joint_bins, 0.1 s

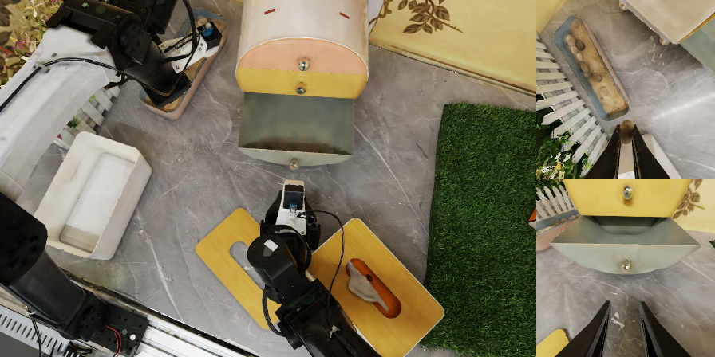R joints 58 114 51 31 37 21, 334 42 56, 87 26 -42, 29 -96 1, 40. L joints -1 110 99 -63 -3 35, 429 310 149, 28 6 -96, -54 -82 -21, 13. Camera 162 13 742, 27 12 -96, 37 -93 -1

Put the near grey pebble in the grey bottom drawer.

128 128 128 128 128 128 108 121 124 122 134 126 135 24
